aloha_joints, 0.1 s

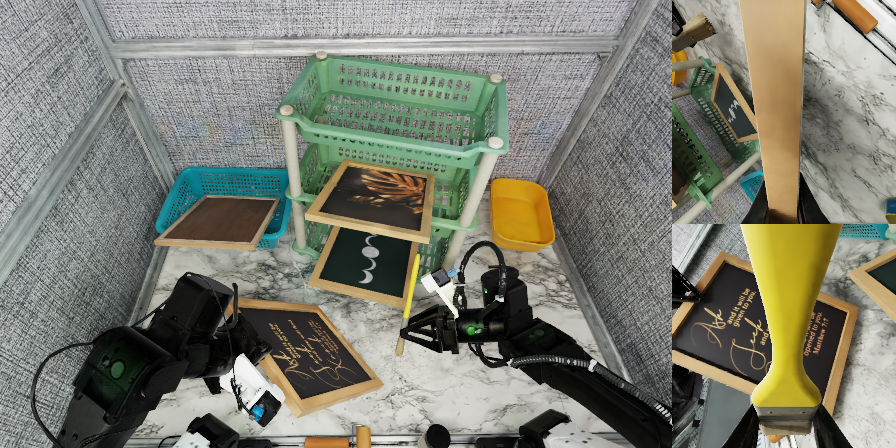R joints 25 59 30 -1 -56 20, 188 -65 197, 9 95 -30, 67 -28 -68, 37. L joints -31 45 72 -83 12 108, 118 197 275, 35 -45 -82, -51 64 -57, 14. Camera -127 70 893, 64 0 -77, -1 -100 -1
[-0.535, 0.791, 1.255, -1.452, 0.202, 1.879, 0.16, 0.437, 1.023, 0.519, -0.019, -0.985, 0.352, 0.41]

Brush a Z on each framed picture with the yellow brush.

[-0.635, 0.801, 1.296, -1.451, 0.140, 1.788, 0.00, 0.337, 0.981, 0.626, -0.390, -1.128, 0.161, 0.00]
